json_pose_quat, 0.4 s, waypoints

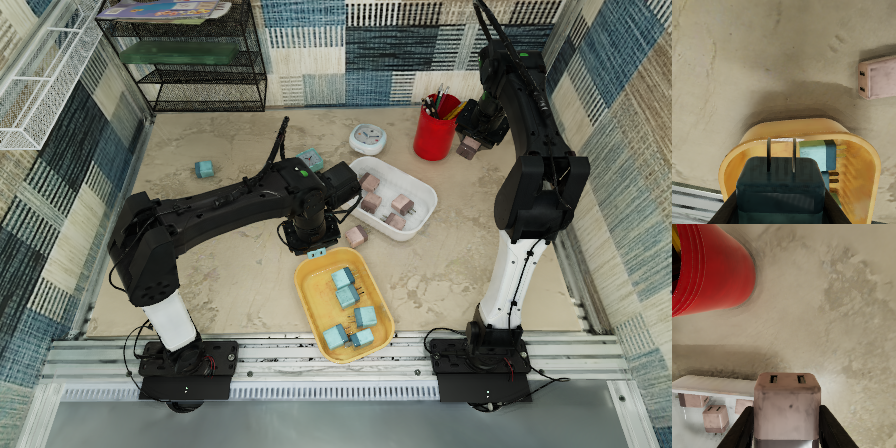R 435 -322 187, 22 -2 -98, -56 -82 -11, 40. L 202 38 126, 9 -1 -100, 29 -96 4, 41. Camera -184 -19 860, 52 1 -86, -1 -100 -2
{"right": {"position": [0.435, -0.322, 0.187], "rotation": [0.023, -0.949, 0.296, -0.109], "gripper": 0.040}, "left": {"position": [0.202, 0.038, 0.126], "rotation": [0.013, 0.988, 0.147, 0.041], "gripper": 0.041}}

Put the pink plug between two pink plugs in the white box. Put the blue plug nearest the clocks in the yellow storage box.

{"right": {"position": [0.421, -0.183, 0.181], "rotation": [0.054, -0.938, 0.336, -0.063], "gripper": 0.000}, "left": {"position": [0.154, 0.031, 0.056], "rotation": [0.002, 0.983, 0.183, 0.027], "gripper": 0.000}}
